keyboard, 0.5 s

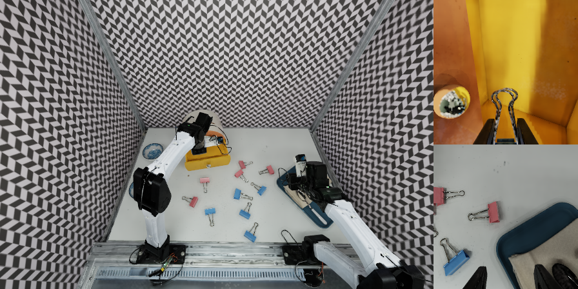R 343 728 395, -7 71 70, 100 0 9, 46. L -95 684 535, -7 89 45, 17 45 -88, 20. Camera 880, -1 78 63, 100 1 0

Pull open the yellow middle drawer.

L> a12 f54 w15 x15
